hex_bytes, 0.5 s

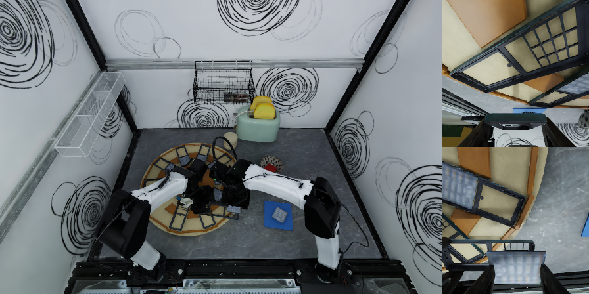R 52 775 341, -2 100 0, 99 2 -17, 51. L -43 802 344, 45 89 -9, 17 2 99, 53. Camera 885, 0 77 64, 100 0 0

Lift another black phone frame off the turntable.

8047FE80080080080083F7FD80F7FF8008008008D5
